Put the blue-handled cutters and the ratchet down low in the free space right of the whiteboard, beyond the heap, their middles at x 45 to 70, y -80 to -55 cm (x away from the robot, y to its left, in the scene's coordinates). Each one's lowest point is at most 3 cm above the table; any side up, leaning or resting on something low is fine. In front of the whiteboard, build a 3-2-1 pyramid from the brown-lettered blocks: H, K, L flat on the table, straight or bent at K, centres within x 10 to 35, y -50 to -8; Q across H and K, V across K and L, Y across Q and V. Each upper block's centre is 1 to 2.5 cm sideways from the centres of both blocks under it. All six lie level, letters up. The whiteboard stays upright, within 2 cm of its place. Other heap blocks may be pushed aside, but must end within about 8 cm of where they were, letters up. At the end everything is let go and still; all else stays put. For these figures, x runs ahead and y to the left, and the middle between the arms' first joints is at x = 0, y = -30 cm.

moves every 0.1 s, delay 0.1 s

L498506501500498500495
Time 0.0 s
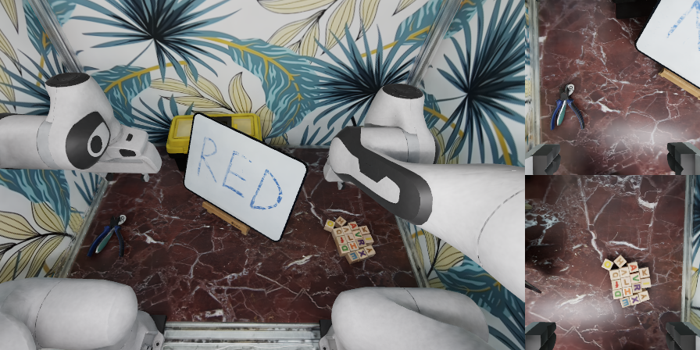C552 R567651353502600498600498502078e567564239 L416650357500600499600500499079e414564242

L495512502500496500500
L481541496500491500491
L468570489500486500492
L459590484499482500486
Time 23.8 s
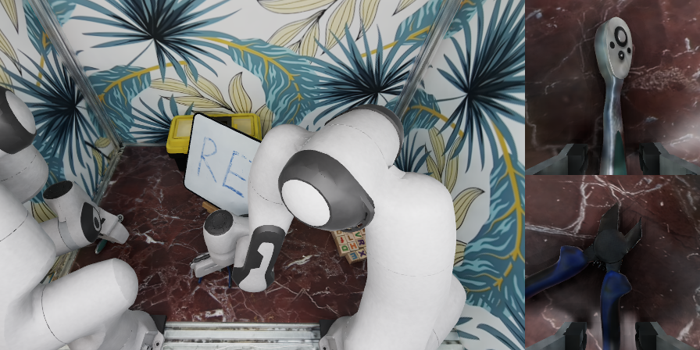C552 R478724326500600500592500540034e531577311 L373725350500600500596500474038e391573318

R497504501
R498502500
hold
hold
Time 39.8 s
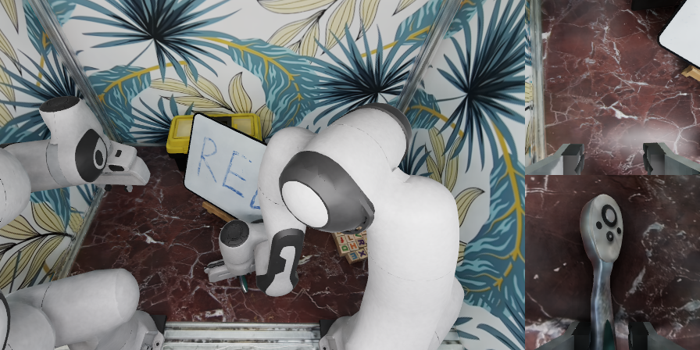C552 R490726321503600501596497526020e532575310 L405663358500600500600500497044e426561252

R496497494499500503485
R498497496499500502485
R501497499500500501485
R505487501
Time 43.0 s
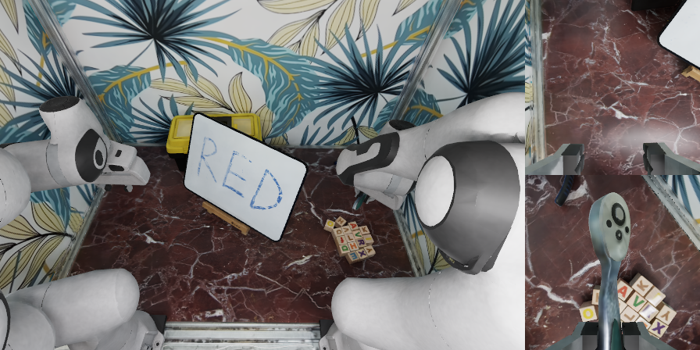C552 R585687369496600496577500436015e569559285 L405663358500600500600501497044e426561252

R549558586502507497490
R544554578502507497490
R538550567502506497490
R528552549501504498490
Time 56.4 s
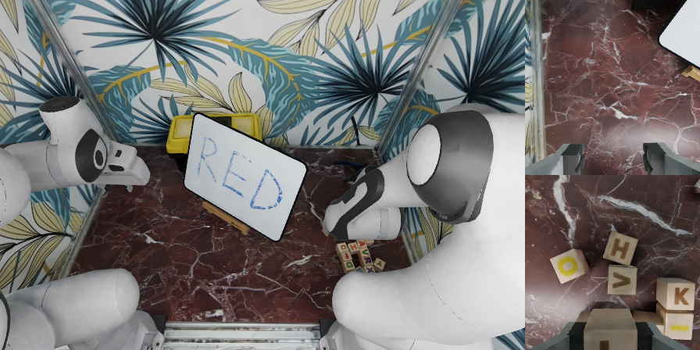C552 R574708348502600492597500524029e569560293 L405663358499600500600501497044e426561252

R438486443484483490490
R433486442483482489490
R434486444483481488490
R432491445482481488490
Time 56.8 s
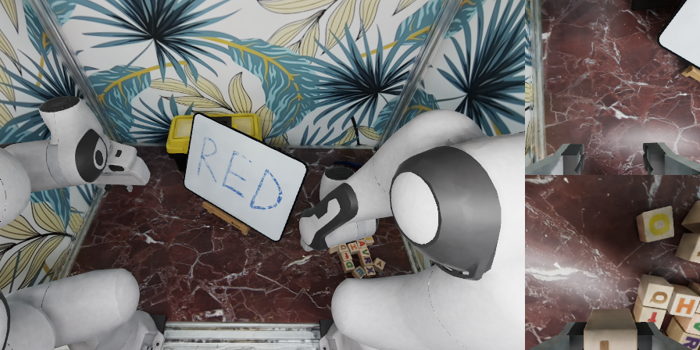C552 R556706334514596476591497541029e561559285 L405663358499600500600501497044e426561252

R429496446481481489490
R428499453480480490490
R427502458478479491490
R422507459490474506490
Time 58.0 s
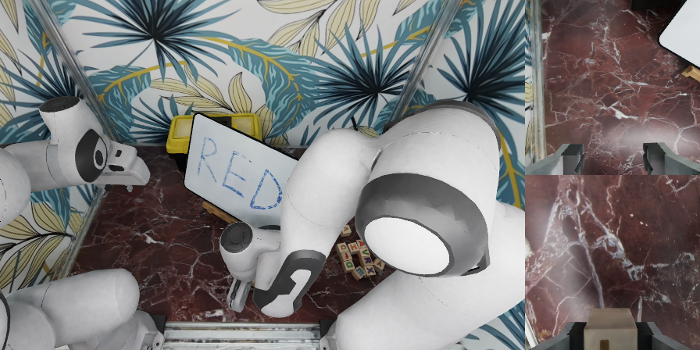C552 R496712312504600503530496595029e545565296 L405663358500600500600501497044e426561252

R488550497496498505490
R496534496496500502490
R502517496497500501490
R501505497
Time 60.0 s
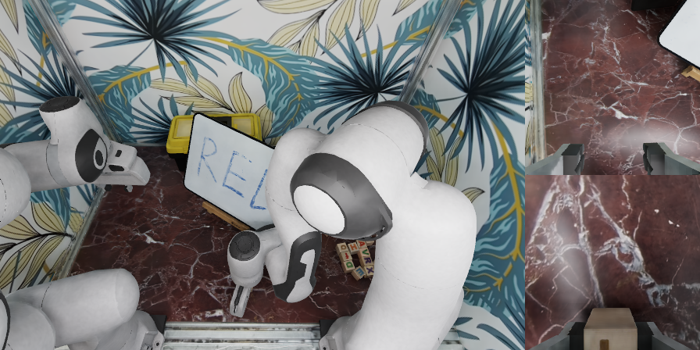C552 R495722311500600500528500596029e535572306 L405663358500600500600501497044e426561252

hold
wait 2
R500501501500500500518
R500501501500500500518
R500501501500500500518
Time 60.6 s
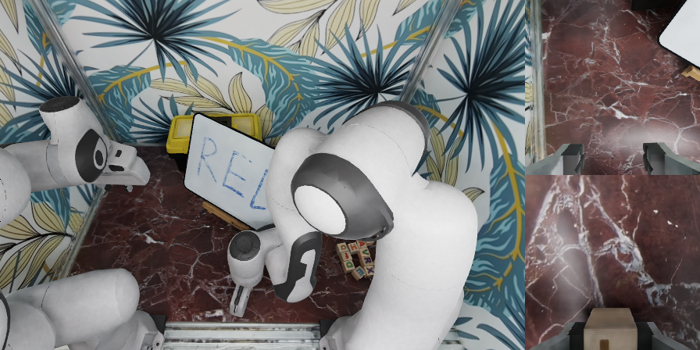C552 R495722312500600500528500596044e535572306 L405663358500600500600501497044e426561252

hold
hold
hold
hold
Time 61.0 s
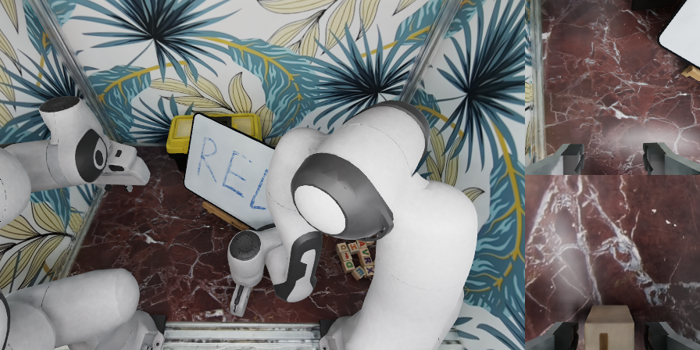C552 R495722312500600500528500596046e535572306 L405663358500600500600500497044e426561252

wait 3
R499501500
R498502499
R501490500
R503479501
R503468500
R506461500500500498500
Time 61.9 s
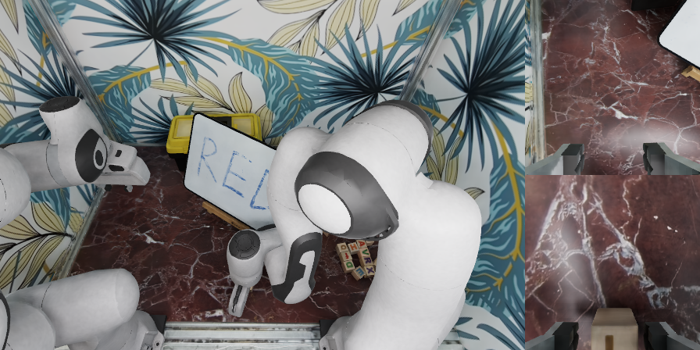C552 R493720311498600499529501596046e538570305 L405663358500600500600500497044e426561252

R518469501499505494500
R530479502498510490500
R559490502495519485500
R581496500491526481500
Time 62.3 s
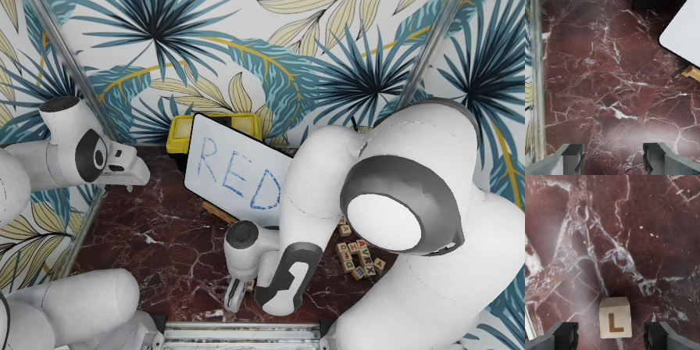C552 R495712311501600496537503593046e547564298 L405663358500600500600500497044e426561252

R595498504489530480500
R600498509489531480500
R599498518491529483500
R596499524491527486500
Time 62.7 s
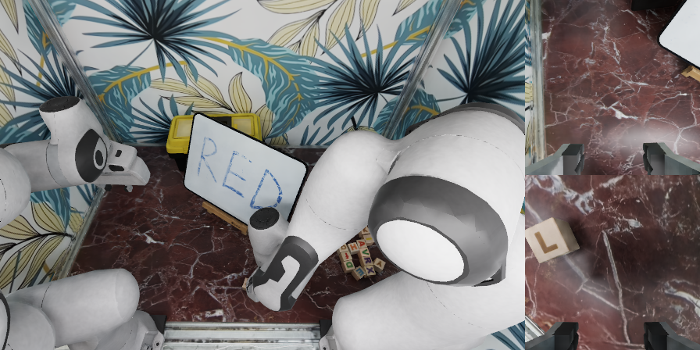C552 R519712313516597483565503576046e552561290 L405663358500600500600500497044e426561252

R589501532492525491500
R583503538493522495500
R578505544494520498500
R573506548493519499500
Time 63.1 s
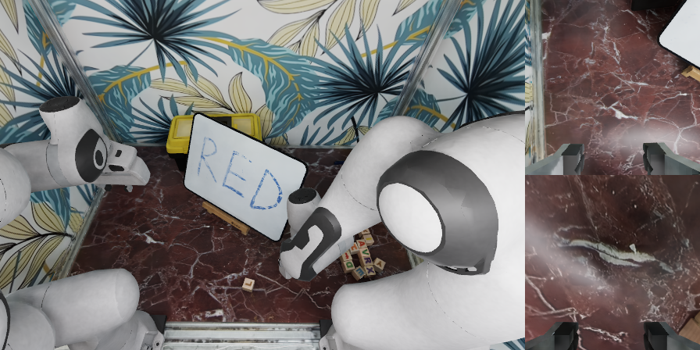C552 R549712325519595474585498553046e561560292 L405663358500600500600500497044e426561252

R570507551493518500500
R569507553492518500500
R570508553492518501500
R571508553492517501500
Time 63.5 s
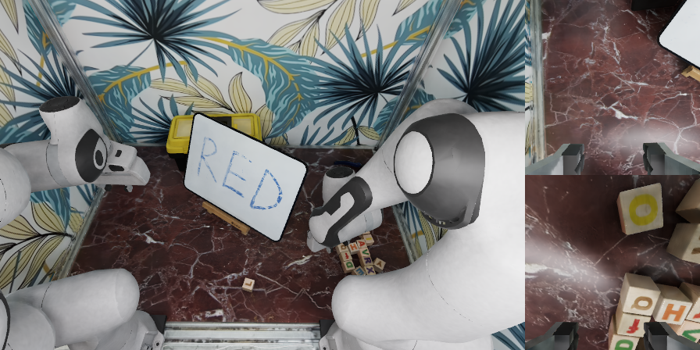C552 R571711341515594469594497534046e570562300 L405663358500600500600500497044e426561252

R568508552492515502500
R564508551493514502500
R544502533493510502500
R526496516494507503500
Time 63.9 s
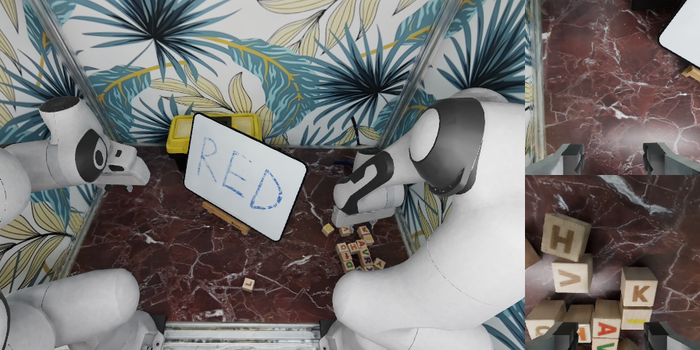C552 R590711354510593465598497520046e578565306 L405663358500600500600500497044e426561252

R509497503494503503500
R499497498495501503500
R496499497496500504500
R496499497496500504500
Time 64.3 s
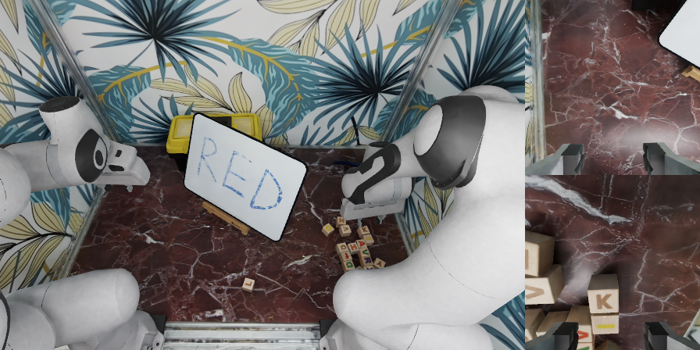C552 R595710357509592462599496516046e581567308 L405663358500600500600500497044e426561252

R496499498497500504500
R496499498497500504500
R496499499497500503500
R497500500
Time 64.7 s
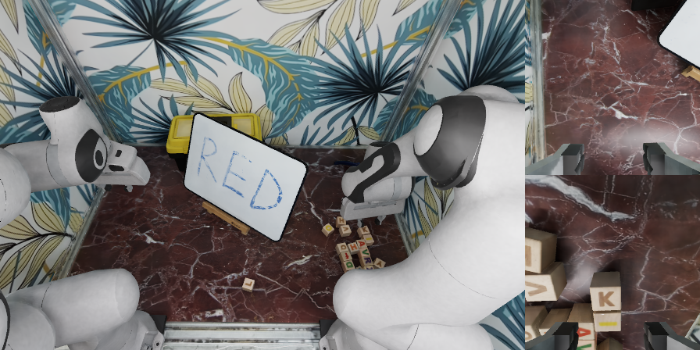C552 R595710356507592461599498515046e581567308 L405663358500600500600500497044e426561252

R498500501
hold
hold
R501502500
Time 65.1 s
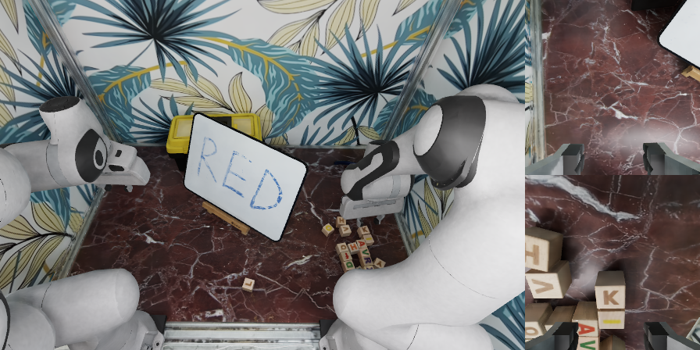C552 R594710357506591460599500516046e581567308 L405663358500600500600500497044e426561252

R501502500
hold
hold
hold
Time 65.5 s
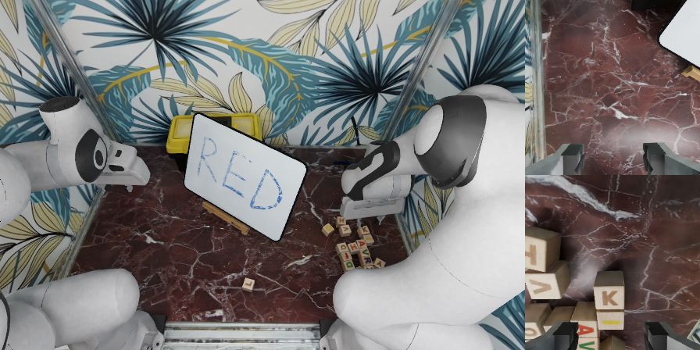C552 R594710356506591459599500515046e581567309 L405663358500600500600500497044e426561252

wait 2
R501516501
R502531502
R502544504
R504552505501499499500
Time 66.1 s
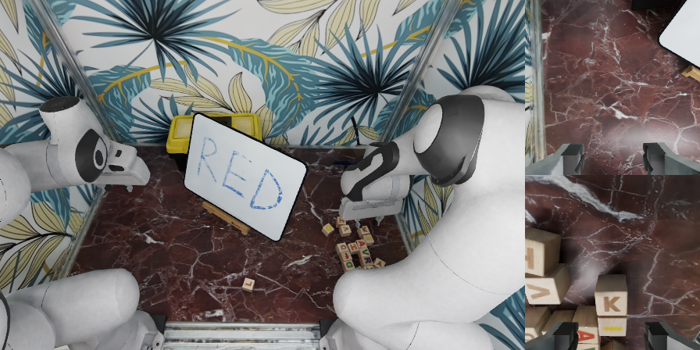C552 R594713357505591459599502516046e583569311 L405663358500600500600500497044e426561252

R502536501
R499518498
R499505499502500497500
R500498501503500496500
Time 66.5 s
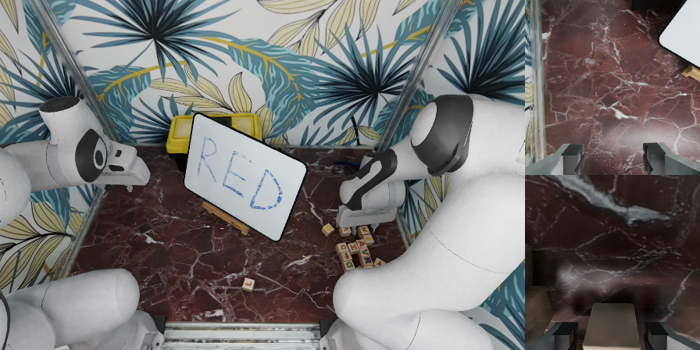C552 R593723356503590458599504517046e587575319 L405663358500600500600500497044e426561252

R501497501503500496500
R502497501503501496500
R502497501503501496500
R502497501503501496500
R502496500502500497500
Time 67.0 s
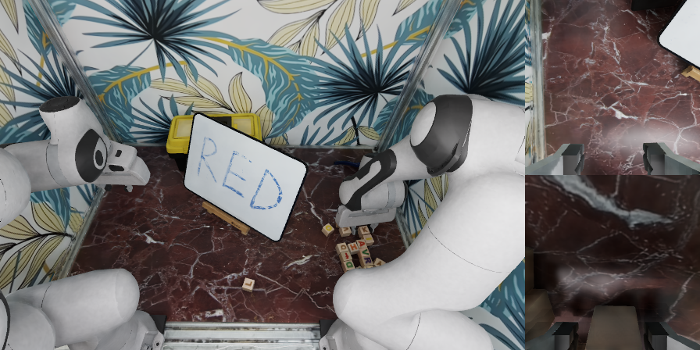C552 R593723356504591458599503516046e587575319 L405663358500600500600500497044e426561252

R501496498
R501497497
R500498497
R500499497
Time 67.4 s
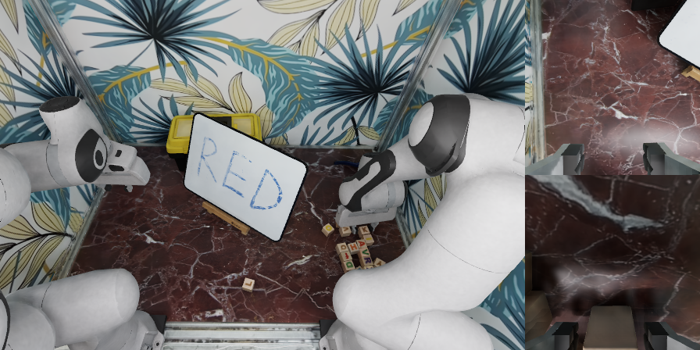C552 R594723357506591460599500516046e586574319 L405663358500600500600500497044e426561252

R500499498
hold
hold
hold
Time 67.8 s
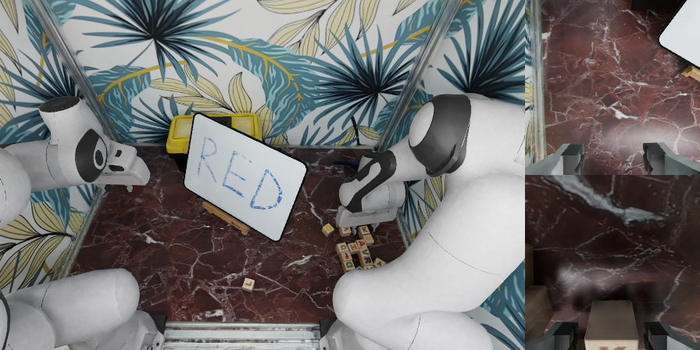C552 R594722356506591460599500516046e585574318 L405663358500600500600500497044e426561252

hold
R500501500500500500460
R500501500500500500460
R500501500500500500469
R500501500500500500471
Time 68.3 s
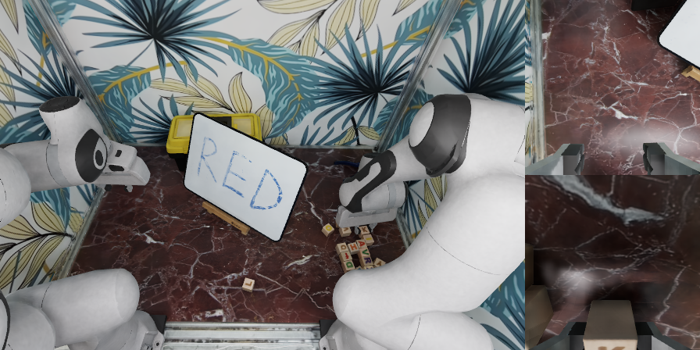C552 R594722356506591460599500516029e585574318 L405663358500600500600500497044e426561252

R500501500500500500471
R500501500500500500471
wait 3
R500500500
R499488498
R498476496
R497455494
R495437491
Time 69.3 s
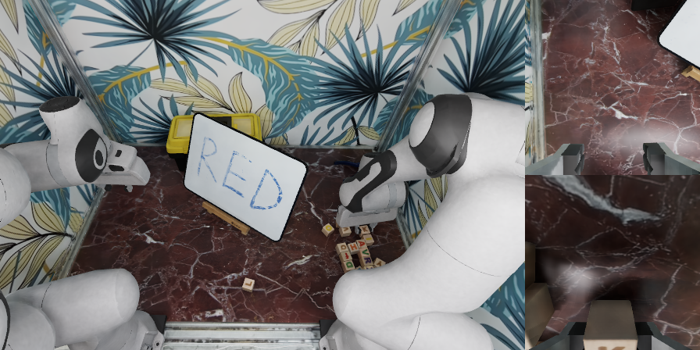C552 R594721356507592460599499516029e584572316 L405663358500600500600500497044e426561252

R493444492499498501490
R493459492500496502490
R474476477500491503490
R454488462500488504490
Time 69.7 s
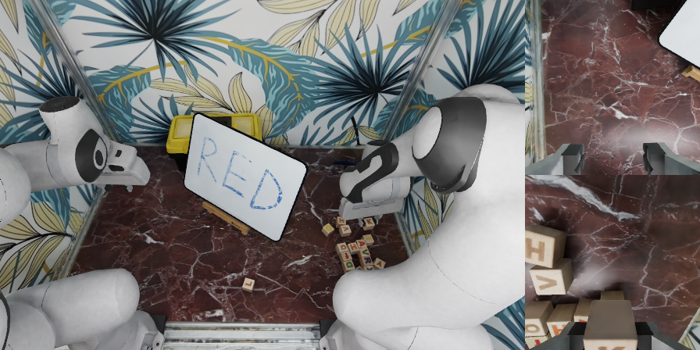C552 R593708356509592462598497518029e578565305 L405663358500600500600500497044e426561252

R437493449501485504490
R428494443502482504490
R428493442504481504490
R431494444504480503490
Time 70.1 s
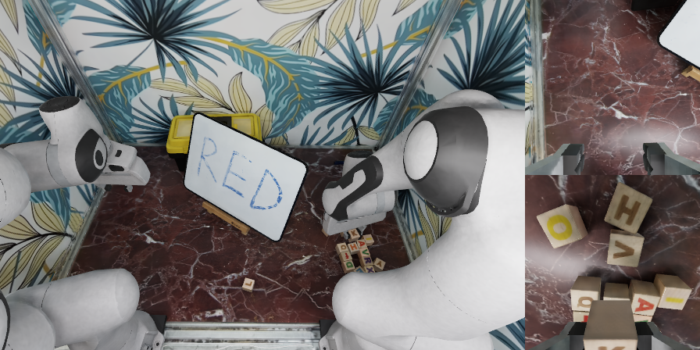C552 R575708343512592464595500531029e571562298 L405663358500600500600500497044e426561252

R434495446505480503490
R435496448505480502490
R432497451505479502490
R429498454505478502490
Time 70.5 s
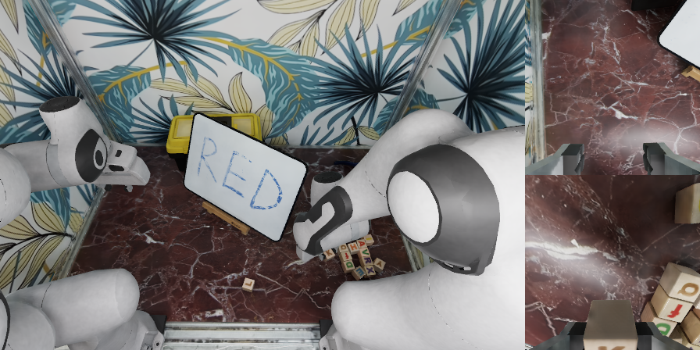C552 R553708328516594470587501549029e561559287 L405663358500600500600500497044e426561252

R420502460504477502490
R412506465503476500490
R408508474500475498490
R404510481496473497490
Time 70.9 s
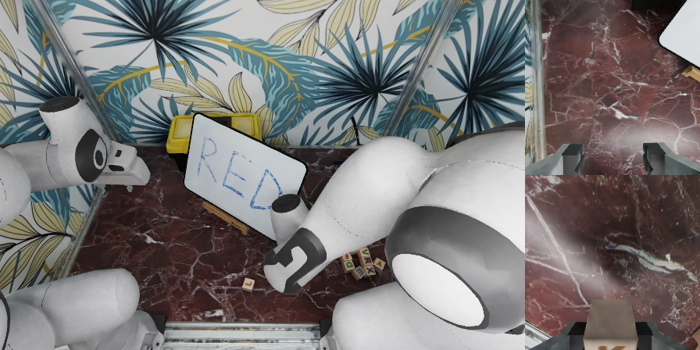C552 R527708315524595483569496573029e553559283 L405663358500600500600500497044e426561252

R399512494492473496490
R396513503490473494490
R402510507489476494490
R411508506490478493490
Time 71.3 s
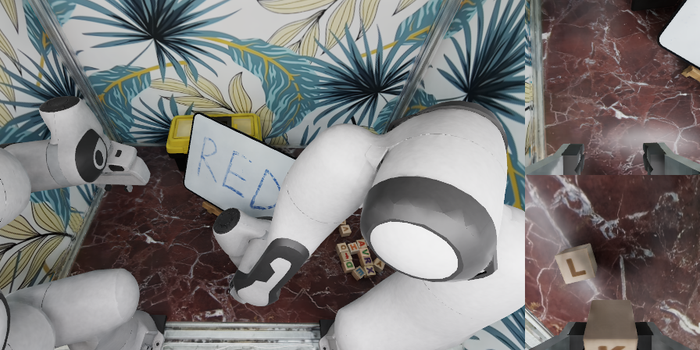C552 R503709314531595490546495589029e547563294 L405663358500600500600500497044e426561252

R439516503491484493490
R463524501493489494490
R486536498495495495490
R500543497496498496490
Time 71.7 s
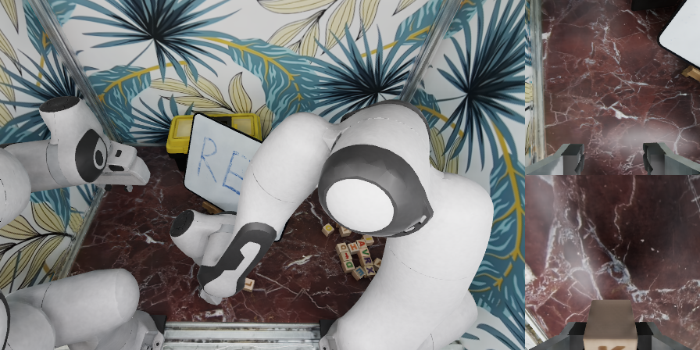C552 R485712315536593491529498596029e539571307 L405663358500600500600500497044e426561252

R505534497497500497490
R504521497497501498490
R499510499
R495503501
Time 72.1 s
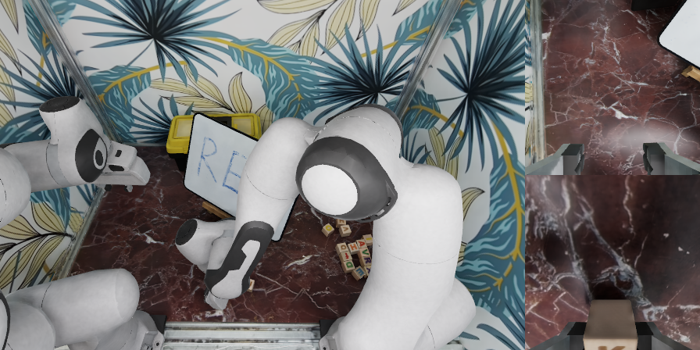C552 R488721313539591489528500596029e535576314 L405663358500600500600500497044e426561252

R494501501
R494501501
R494501501
R495501501
R496502500
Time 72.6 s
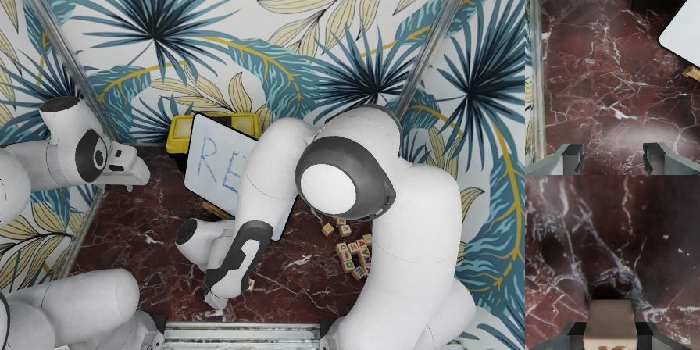C552 R487721314539592489528500596029e535577314 L405663358500600500600500497044e426561252

R498502499
hold
hold
hold
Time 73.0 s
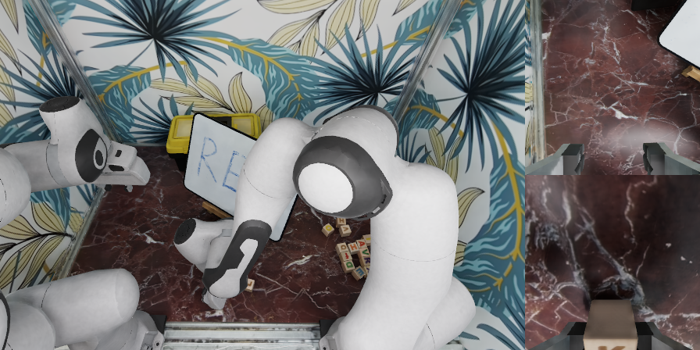C552 R486722314538592488529501596029e535578315 L405663358500600500600500497044e426561252

R501499501
R501498501
hold
hold
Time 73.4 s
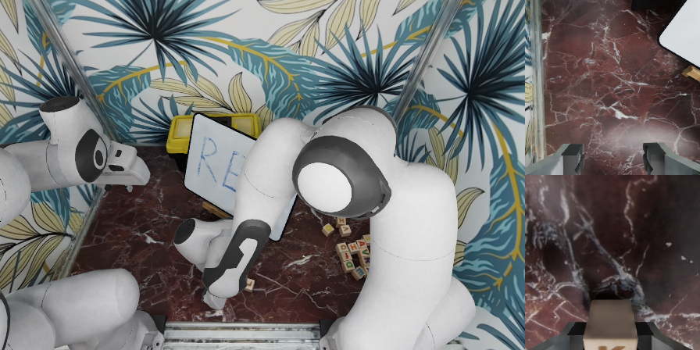C552 R487722314539591488529500596029e534578315 L405663358500600500600500497044e426561252

hold
R501499500500499500518
R500499500500499500518
R500499500500499500518
hold
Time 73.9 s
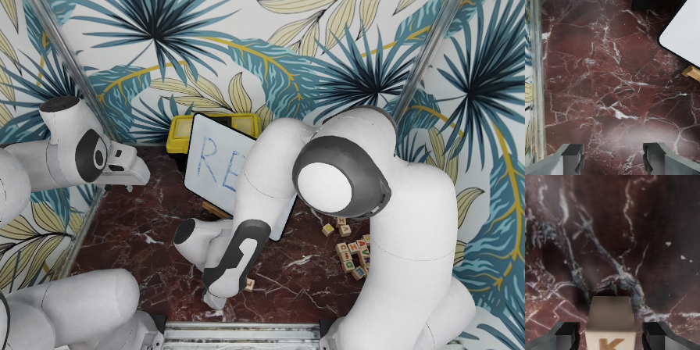C552 R487722314539591488529500596046e534578315 L405663358500600500600500497044e426561252

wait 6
R501499500
R501498500
R503484499
R504470499
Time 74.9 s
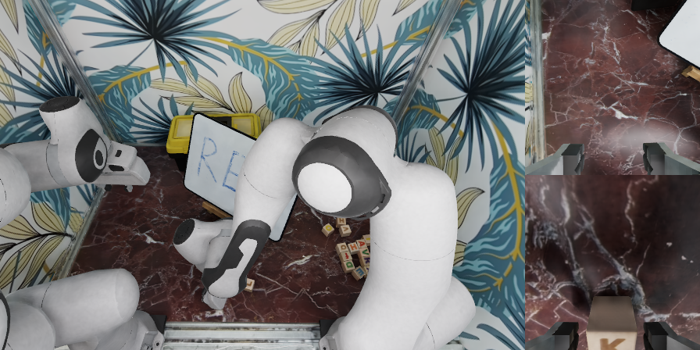C552 R487721314540591488528500596046e535577315 L405663358500600500600500497044e426561252

R507465499500501501500
R511465500500503501500
R518474500502515501500
R523482500503528500500
